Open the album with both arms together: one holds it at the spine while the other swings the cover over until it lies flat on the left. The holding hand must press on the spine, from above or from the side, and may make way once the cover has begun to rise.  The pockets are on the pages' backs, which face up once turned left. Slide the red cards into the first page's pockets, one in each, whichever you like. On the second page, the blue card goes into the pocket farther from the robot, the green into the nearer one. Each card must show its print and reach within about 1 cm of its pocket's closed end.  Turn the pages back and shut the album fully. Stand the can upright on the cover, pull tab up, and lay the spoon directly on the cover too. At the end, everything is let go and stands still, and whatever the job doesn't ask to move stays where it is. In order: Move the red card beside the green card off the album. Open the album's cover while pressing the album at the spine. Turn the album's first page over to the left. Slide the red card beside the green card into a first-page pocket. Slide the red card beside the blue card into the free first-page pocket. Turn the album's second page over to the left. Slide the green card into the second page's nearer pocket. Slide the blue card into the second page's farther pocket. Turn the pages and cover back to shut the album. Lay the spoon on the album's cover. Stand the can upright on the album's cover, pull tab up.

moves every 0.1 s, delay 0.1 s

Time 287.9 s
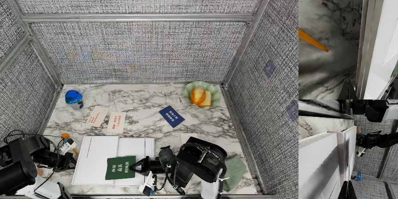C551 R481703314403523503477403500001 L417715318563578502578437502000

R494495499500499500514 L503499499
R495492501500501499512 L503499498
R494488501501501494523 L502500499
R490470504507499496514 L495506503502501504500
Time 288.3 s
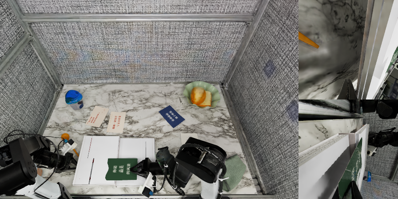C551 R482711313407536504465407510016 L419713316567574501574433505000

R486465505509498494523 L492508505503501506500
R486474503509498489516 L492508505503501506500
R488484502507497485521 L492508506503501506500
R489486503506497484513 L492507505503501505500
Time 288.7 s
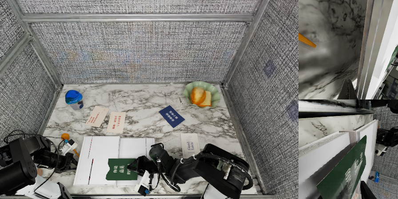C551 R481709314415552506449415512045 L419713317567574501574433505000

R491487505506498484516 L493505503502501505500
R495491504505498482510 L495504501501501503500
R501493504504499480506 L497502500
R507496504502499479500 L498501500
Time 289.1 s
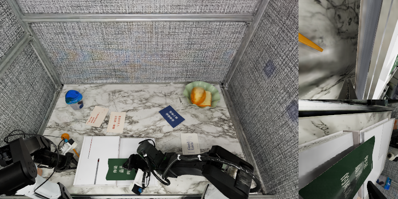C551 R479708315429570507431429512064 L418715318565576502576435503000

R507493504501499481500
R505490503501498483500
R499487502502497491500
R495486502503495500500
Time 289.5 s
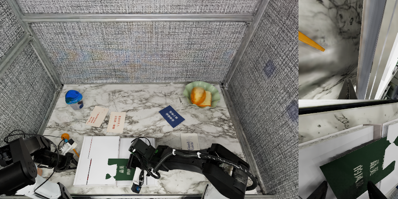C551 R485711315454588507413453517064 L418715317564577501577436503000

R490485504504494508500
R487485505504494511500
R488486504504494512500
R488486503504494512500
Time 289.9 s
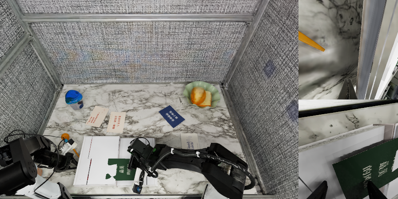C551 R487711315459591506411459517064 L418715317564577501577436503000

R487486503504494512500
R486486504504495511500
R485486504504495511500
R485486504504495511500
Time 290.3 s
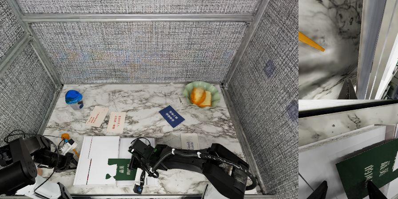C551 R488711315459591506411458517064 L418715317564577501577436503000

R485486504504495511500
R485486504503495511500
R484486504503496510500
R485487504503497509500
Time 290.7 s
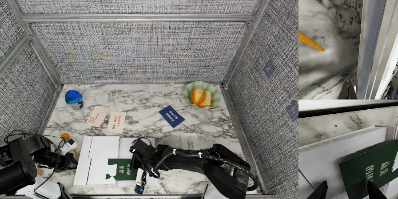C551 R488711315457590506411457515064 L418715317564577501577436503000

R485487504503498509500
R486487505503499508500
R488488505502500507500
R491491504502500504500
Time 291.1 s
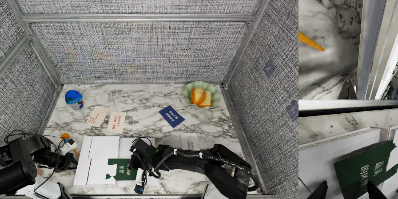C551 R486710315453588506413453512064 L418715317564577501577436503000

R494494503
R497496502
R497497502
R497497502
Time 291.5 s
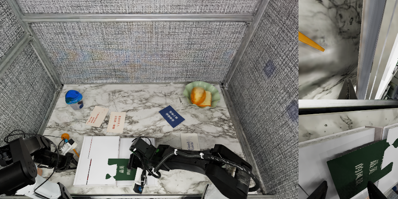C551 R485709315451587506414451511064 L418715317564577501577436503000

R498497502
hold
hold
hold
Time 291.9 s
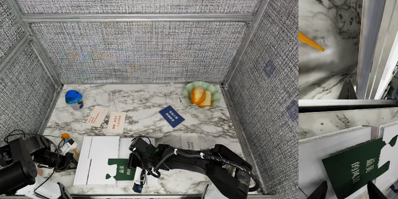C551 R484708316450586507414450511064 L418715317564577501577436503000

hold
R498500503 L501500500500499500500
R496500505 L503500499
R494500504 L503500499
R495505502 L502500499
R496509500498500497500 L502500499
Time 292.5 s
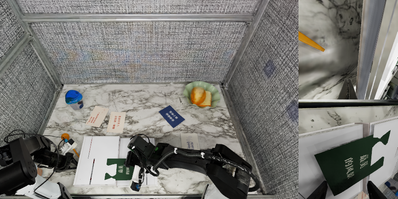C551 R481705317448585508416447510064 L418715317564577501577436503000

R495511499498500496500 L502500499
R493510499498501496500 L502500499
R491509498498501497500 L502500499
R490509497498501497500 L502500499
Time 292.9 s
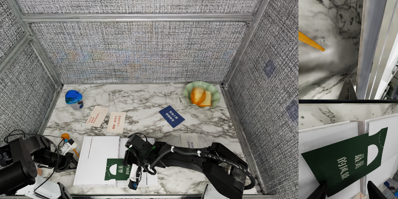C551 R479705318448585508416447510064 L418715317564577501577436504000

R490510497498501496500 L502500499
R493510498498501496500
R495511497498501496500
R497511497498501496500
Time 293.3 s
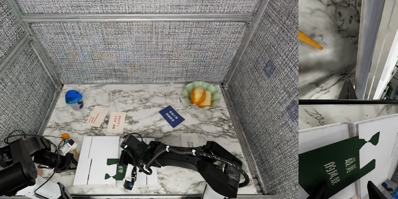C551 R474704318447585508416447510064 L418715317564577501577436504000

R495511497498501496500
R497511497498501496500
R497511498498501496500
R497511498498501496500
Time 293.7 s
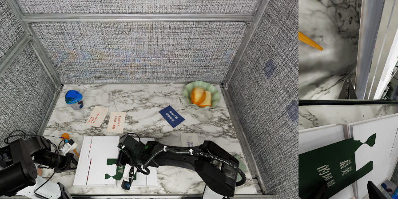C551 R472704318447585508416447511064 L418715317564577502577436504000

R496511498499500496500
R498511497499500496500
R501512497498500496500
R503512497498501496500
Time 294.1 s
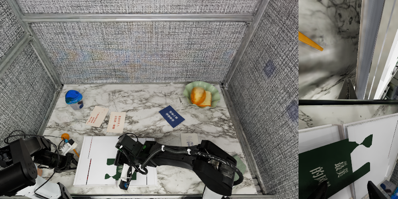C551 R470704318447585508416447510064 L418715317564577502577436504000

R503512498498501496500
R503512498498501496500
R503512498498500496500
R503511498499500496500
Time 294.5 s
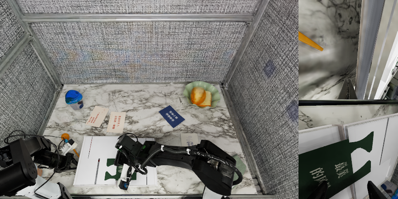C551 R470705318448585507416447511064 L418715317564577502577436504000

R503507498
R502504498
R501502499
hold
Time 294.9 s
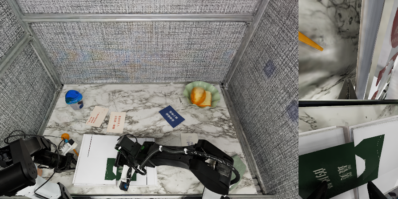C551 R471707317450587507414450511064 L418715317564577502577436504000

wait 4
R500497500
R500495500
R501493500
R501491500
R503488500
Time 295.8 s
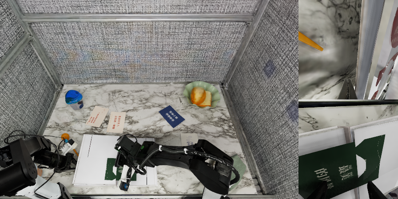C551 R471707317451587507414451512064 L418715317564577502577436504000

R504486501
R512485501
R520485502501500503500
R527487501501499503500
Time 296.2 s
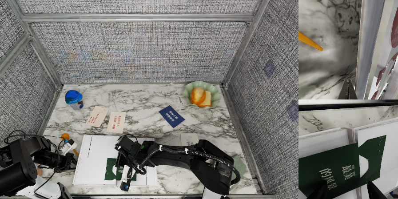C551 R473706317453588506413452512064 L418715317564577502577436504000

R531494501
R527498499
R518498497500498502500
R514498497500497503500
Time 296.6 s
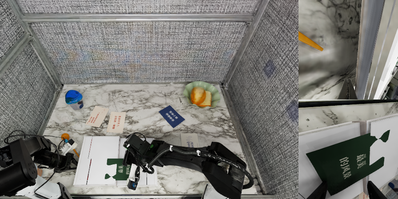C551 R481705318453588507413452513064 L418715317564577502577436504000

R512498498500498503500
R511498499500498503500
R509497500501498504500
R506495499501498505500
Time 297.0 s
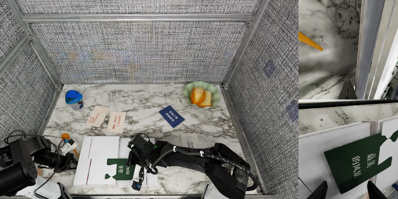C551 R485707317454589506412454514064 L418715317564577502577436504000

R503497499501498505500
R501498500501498505500
R500499500501498505500
R500498500501498504500
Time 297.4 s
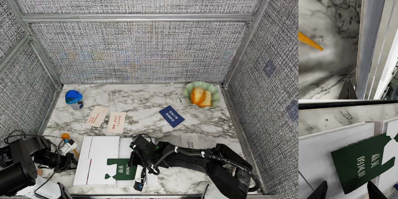C551 R486708317454588506413453513064 L418715317564577502577436504000

R499496500501498504500
R499495500501498504500
R499495500501498504500
R499495500501498504500
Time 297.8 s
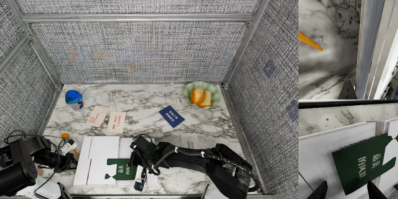C551 R486708317453588506413453513064 L418715317564577502577436504000

R499495500501498503500
R499495500501499503500
R499497500
hold
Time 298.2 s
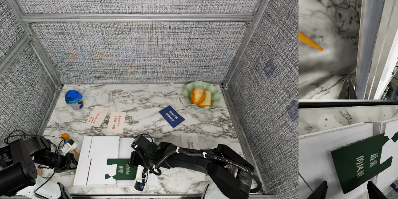C551 R486707317451587506414450511064 L418715317564577502577436504000

hold
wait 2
R498503500
R495505500
R494506500
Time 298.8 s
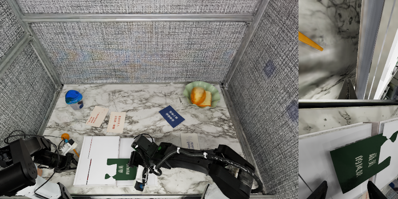C551 R486707317450586507415449511064 L418715317564577502577436504000

R495509500
R497511500
R498512500
R499513499
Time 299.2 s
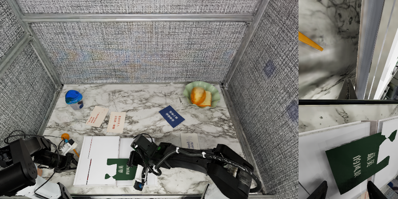C551 R485707318448585507415448510064 L418715317564577502577436504000

R500513499499501497500
R501514499499501497500
R500512499499501497500
R501510499499501497500
